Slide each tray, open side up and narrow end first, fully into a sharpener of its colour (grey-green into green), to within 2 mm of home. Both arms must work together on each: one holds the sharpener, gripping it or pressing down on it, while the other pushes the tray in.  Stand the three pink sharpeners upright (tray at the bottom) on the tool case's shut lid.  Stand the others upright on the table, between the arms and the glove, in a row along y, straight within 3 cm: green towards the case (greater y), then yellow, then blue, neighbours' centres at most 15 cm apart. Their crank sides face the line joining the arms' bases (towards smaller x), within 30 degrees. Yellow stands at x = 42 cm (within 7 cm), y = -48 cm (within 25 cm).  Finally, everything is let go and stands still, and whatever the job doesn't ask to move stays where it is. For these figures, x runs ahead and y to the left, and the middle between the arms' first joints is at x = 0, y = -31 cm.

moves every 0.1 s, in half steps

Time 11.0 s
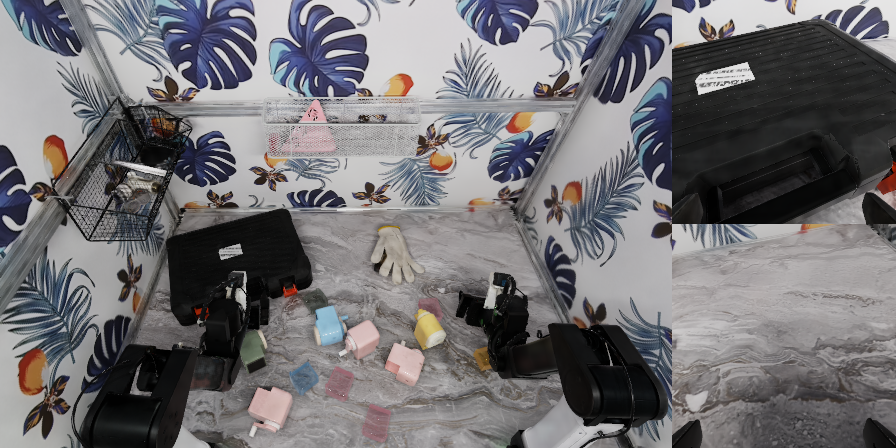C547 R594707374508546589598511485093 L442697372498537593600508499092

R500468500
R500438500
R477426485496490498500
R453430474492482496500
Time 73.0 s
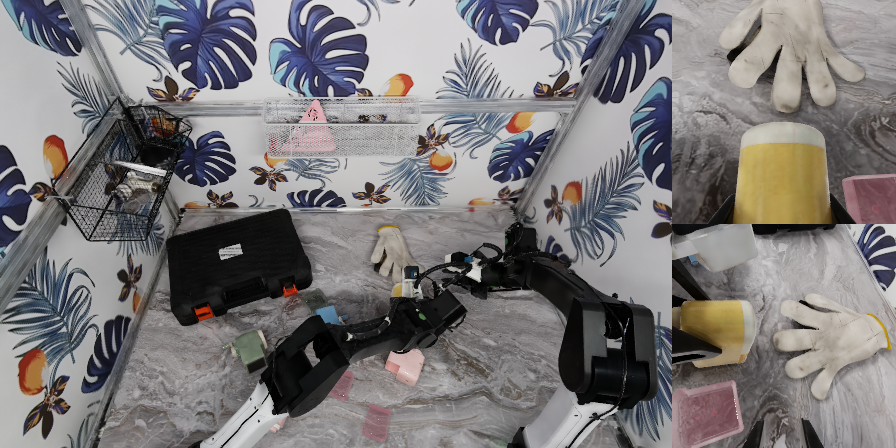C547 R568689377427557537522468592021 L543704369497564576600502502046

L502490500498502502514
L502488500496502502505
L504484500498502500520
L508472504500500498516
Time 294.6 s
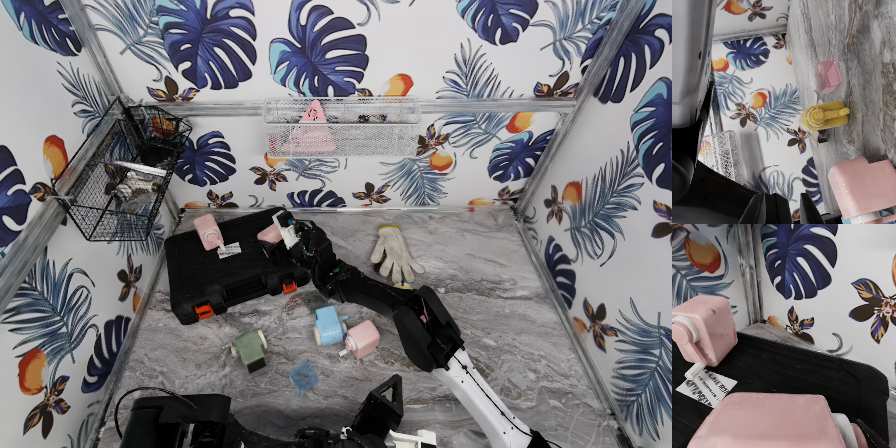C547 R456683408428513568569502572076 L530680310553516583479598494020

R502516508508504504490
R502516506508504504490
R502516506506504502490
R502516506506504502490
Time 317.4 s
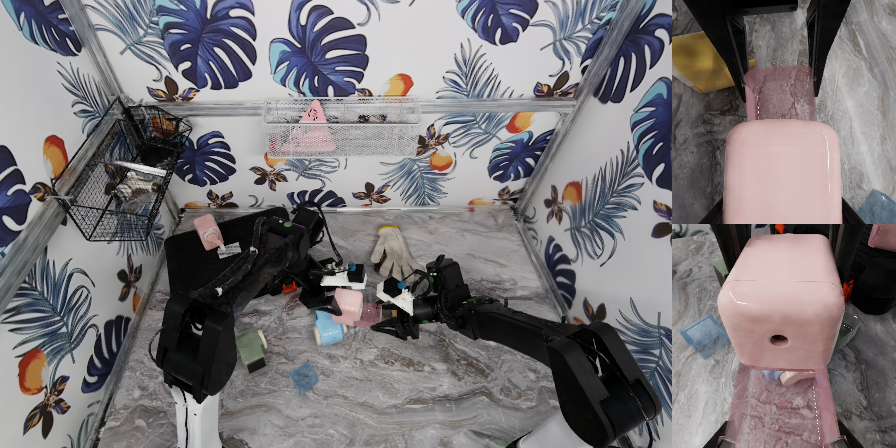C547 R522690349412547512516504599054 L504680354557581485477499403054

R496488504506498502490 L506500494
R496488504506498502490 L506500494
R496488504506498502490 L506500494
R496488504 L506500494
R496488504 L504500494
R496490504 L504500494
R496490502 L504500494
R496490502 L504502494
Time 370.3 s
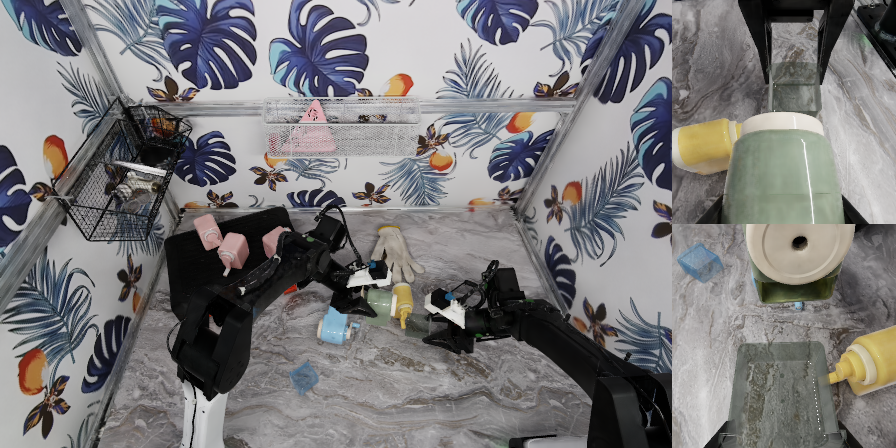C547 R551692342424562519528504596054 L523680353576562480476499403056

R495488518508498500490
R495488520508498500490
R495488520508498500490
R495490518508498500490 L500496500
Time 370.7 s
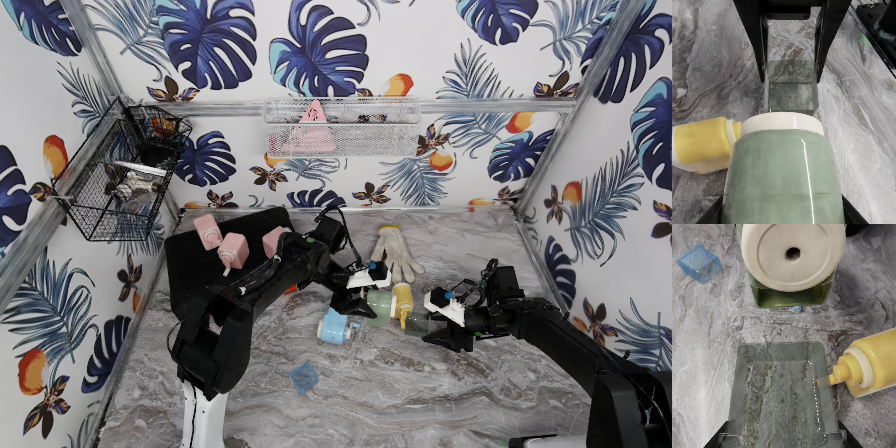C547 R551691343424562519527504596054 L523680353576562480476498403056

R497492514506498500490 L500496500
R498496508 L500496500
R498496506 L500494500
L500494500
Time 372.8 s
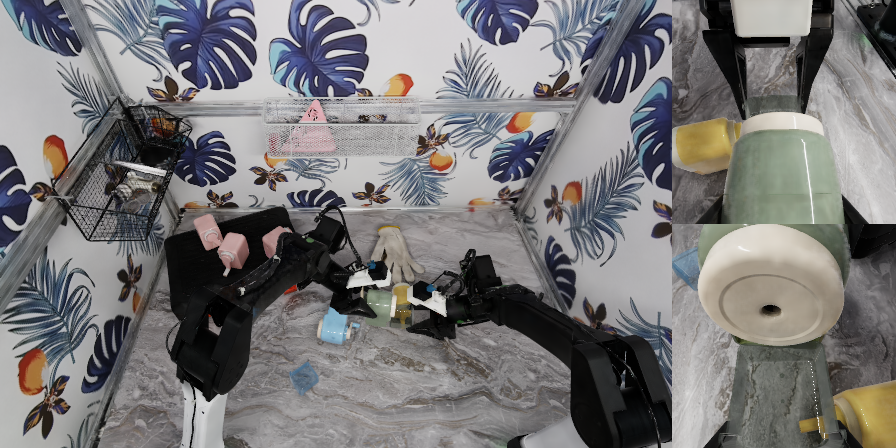C547 R543693349422561515517498599054 L523680353576562480476499403056

R498494492494502504490
R498496492494502504490
R498496492494502504490
R498496492
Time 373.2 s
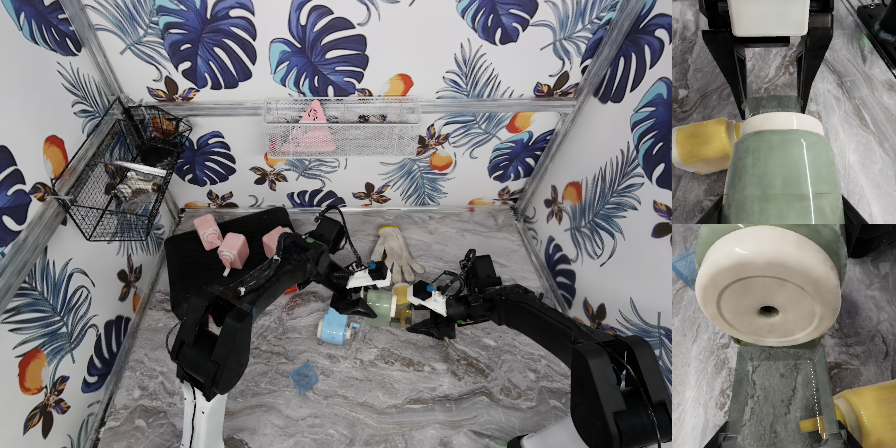C547 R543693349422561515517499598054 L523680353576562480476499403056

R498496492
R498496492
R498496492
R500496494
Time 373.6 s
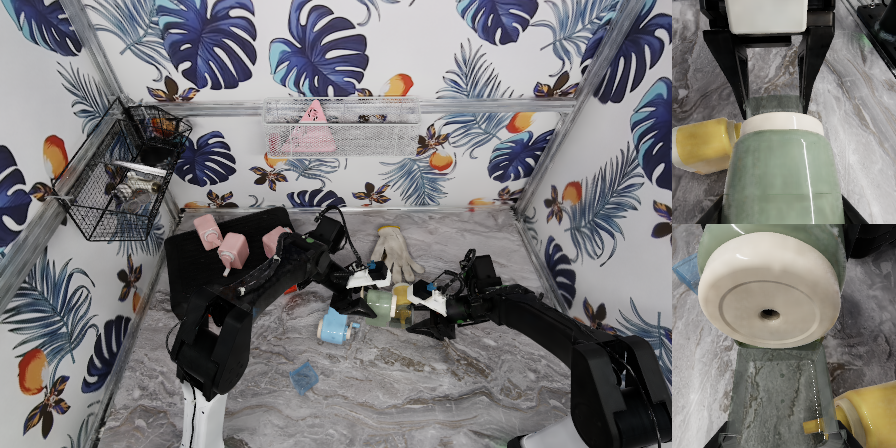C547 R542692349421560514518501598054 L523680353576562480476499403056

R500498496
hold
hold
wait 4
R500494498502498498490
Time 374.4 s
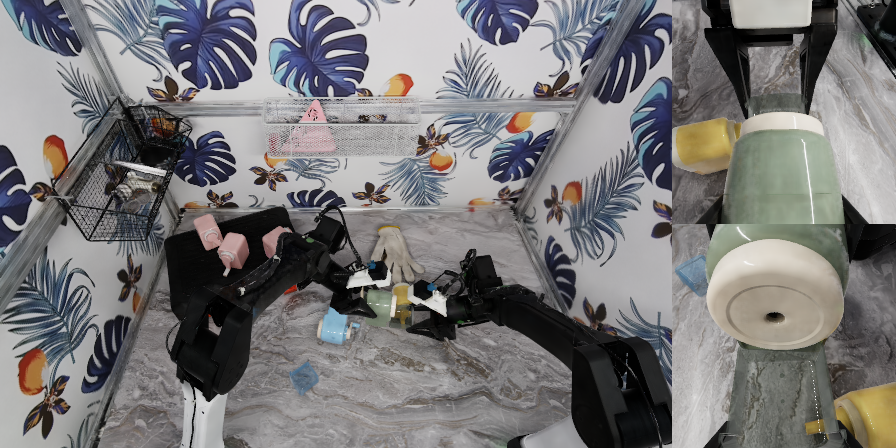C547 R542692348421560514518501598054 L523680353576562480476499403056

R500484500
R498478500
R498476504
R496476510
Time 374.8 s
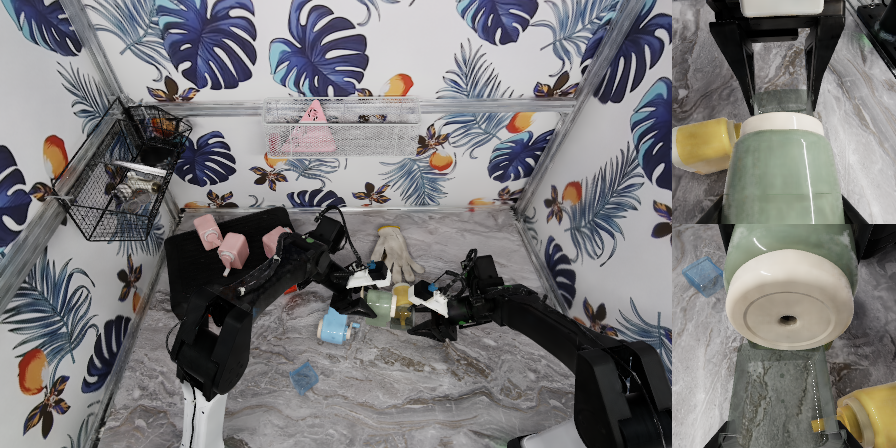C547 R542690347421560513518502598054 L523680353576562480476499403056

R495478512
R497482512
R498484510
R495486512
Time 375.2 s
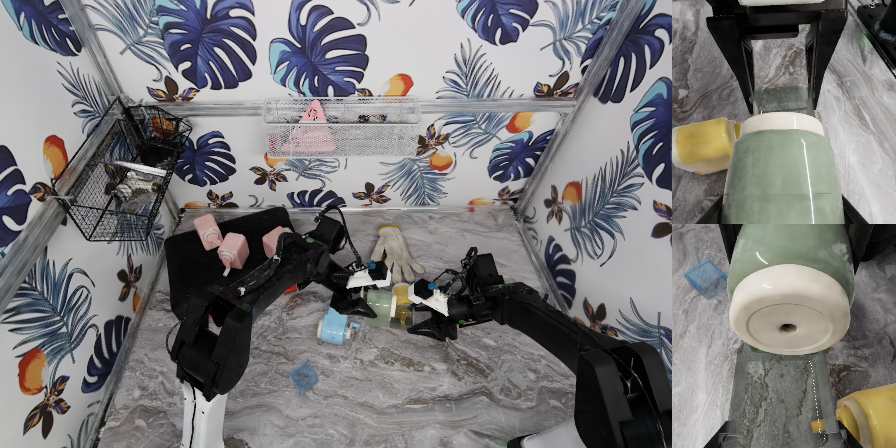C547 R542690347421560512517503598054 L523680353576562480476499403056

R493486512506500498490
R491486516506500498490
R491486518506500498490
R493486522506502498490
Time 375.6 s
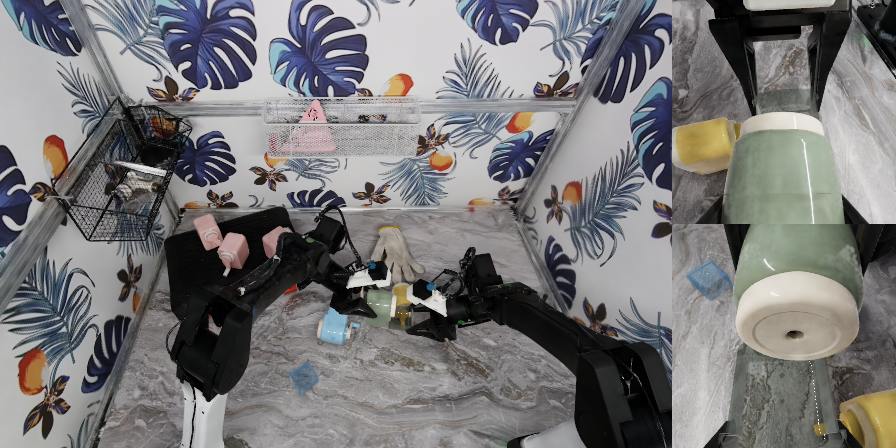C547 R541690346421560511517503599054 L523680353576562480476499403056

R491486526506502498490
R491488528506502498490
R490488532508500500490
R489490529508500500490
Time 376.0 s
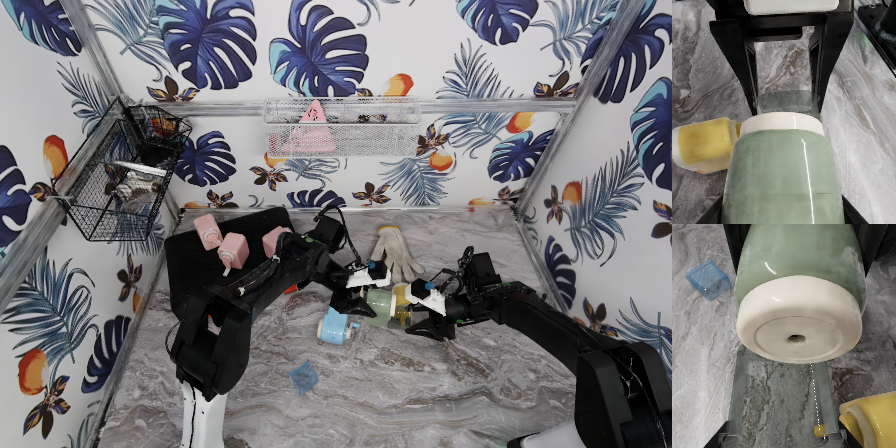C547 R541689347421561511517503599054 L523680353576562480476499403056

R487494527508500500490
R487494527508502500490
R489494525508502500490
R493494528508502500490
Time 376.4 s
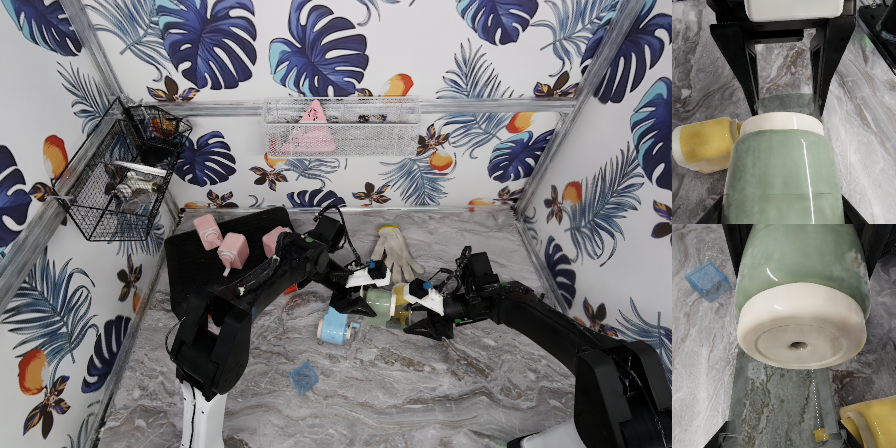C547 R540689347422561511517503599054 L523680353576562481476499403056

R493494526508502500490
R493494526508500500490
R493494526508500500490
R495494524508500500490
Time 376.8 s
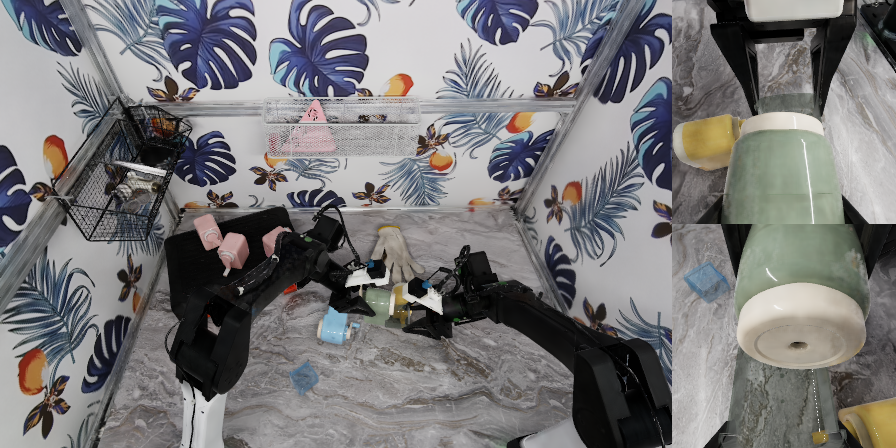C547 R539690348422561511516503599054 L522680354576562482477499403056

R497492522508502500490
R499492518506502500490 L504500494
R499492514506502500490 L504500494
R498492508 L504500494
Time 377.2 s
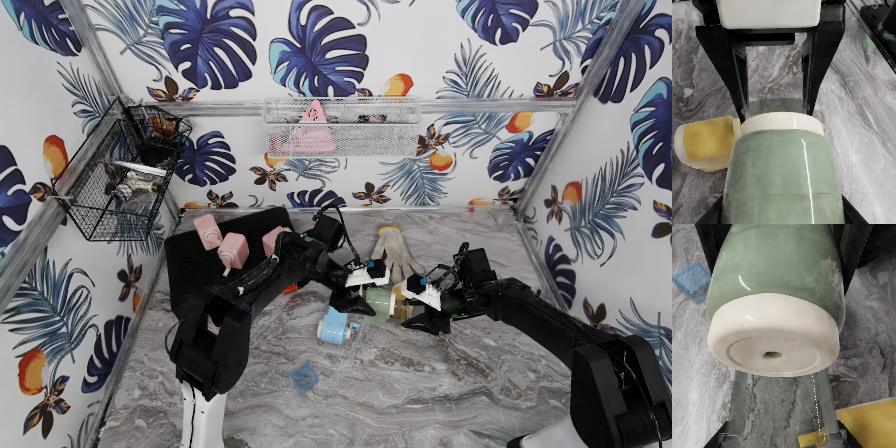C547 R539689350422561514518500598054 L523679354577562481477499403056

R500496498 L500502496
R500498496 L498504498
R500498496 L498504498
R500498496 L498504498
R500498496 L500504498
R500498496
R500498496
R500498496
R500498496
R500498496
R496500496502502506490
R492502494502506510490
R484504493502508510490
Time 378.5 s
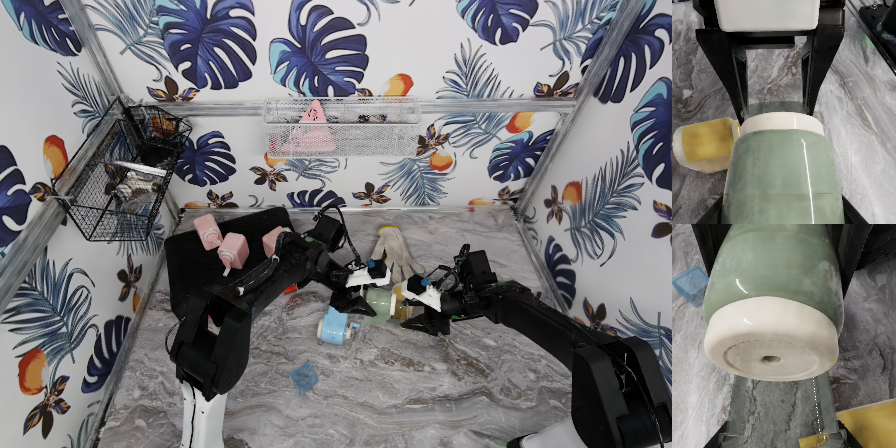C547 R539689350421559515519500598054 L523680353576562481476499403056

R480504497502508508490
R480502501502508504490 L498502502
R482502501502508502490 L496502504
R482502501502508500490 L496502504
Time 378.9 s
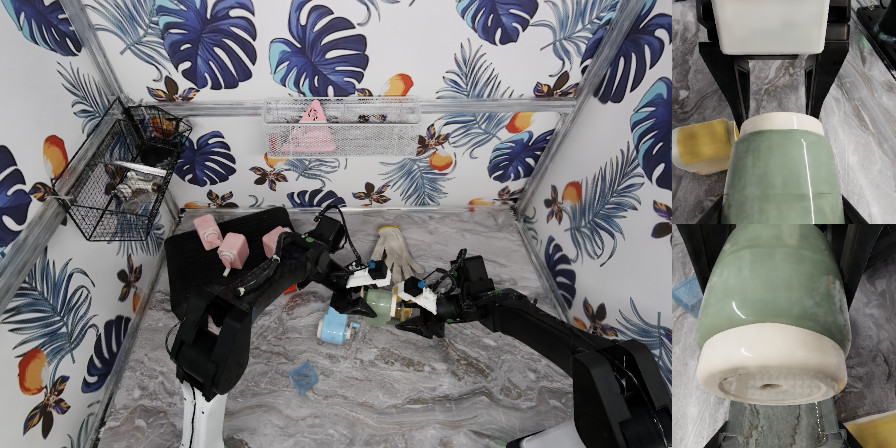C547 R536690349420557517521501598054 L523680353576562480476498403056

R482504503502508500490 L496502504
R486504503502508500490 L498502506
R492504504502506498490 L498502504
R498504504502506498490 L498502504
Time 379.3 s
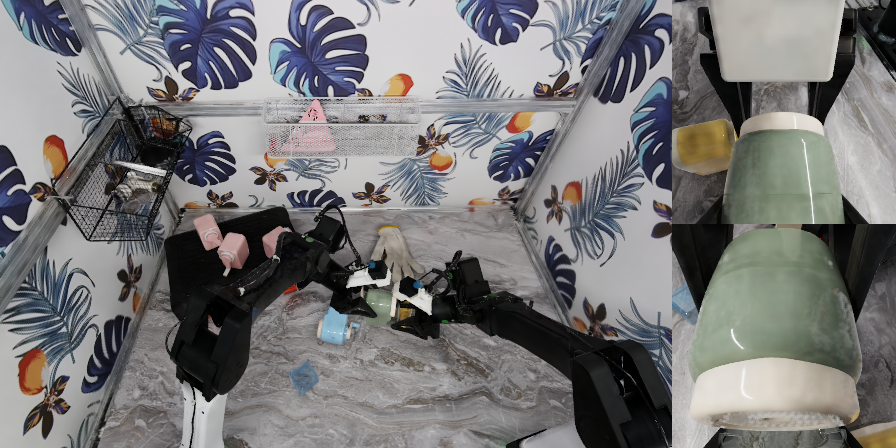C547 R534690350420557519523501597054 L523679353576561480476498403056

L498502504
hold
hold
hold
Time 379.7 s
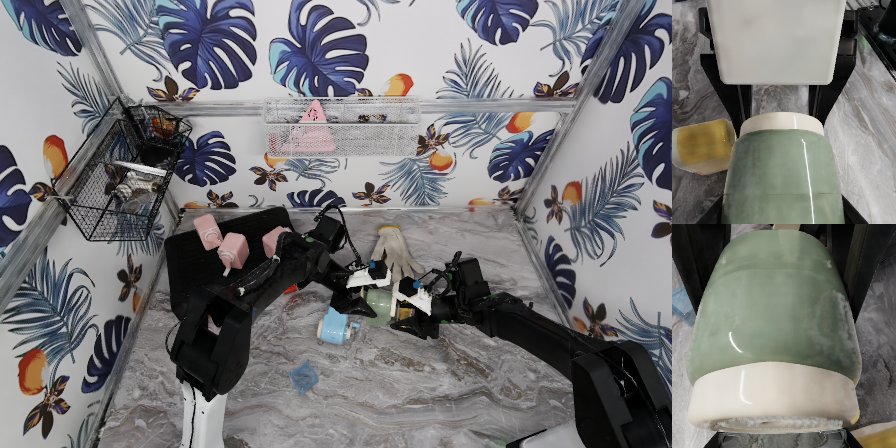C547 R533690350420557520524500597054 L523679353576561480476498403056

hold
hold
hold
hold
